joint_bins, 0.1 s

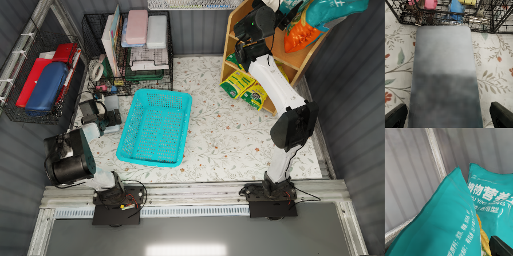R joints 21 105 108 38 69 -21, 468 -291 530, 61 -76 21, -70 -65 -30, 90. L joints 17 85 33 6 6 7, 354 389 51, 69 9 -72, 14 -99 1, 89. Camera -186 -5 936, 46 1 -89, -2 -100 -2

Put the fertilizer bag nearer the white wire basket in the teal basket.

128 128 128 128 128 128 198 128 128 128 128 128 128 255
